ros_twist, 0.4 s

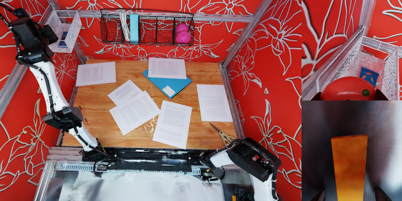R -196 -450 10, -1 -5 -100, -98 21 0, 60. L 470 533 476, 87 41 -26, 45 -88 12, 64. Camera -121 23 939, 47 0 -88, 3 -100 2

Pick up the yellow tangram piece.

right_twist: {linear: {x: 0.000, y: 0.000, z: 0.000}, angular: {x: 0.00, y: 0.00, z: 0.00}}
right_gripper: {position: 0.060}
left_twist: {linear: {x: 0.076, y: 0.010, z: -0.068}, angular: {x: 0.09, y: 0.16, z: -0.18}}
left_gripper: {position: 0.052}
